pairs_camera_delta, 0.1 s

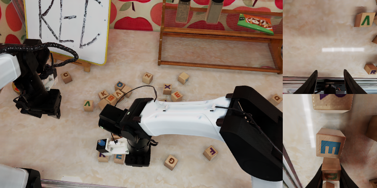R -8 193 715, 0 58 82, 6 -81 58, 29. L -279 62 703, -1 59 81, 100 6 -4, 50. Camera 712, 1 -59 -81

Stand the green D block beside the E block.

R: position x=+1 y=+0 z=+0 rotation rx=-0.3 ry=+0.4 rz=+0.2 grip=+21 | L: position x=+0 y=+0 z=+0 grip=-1
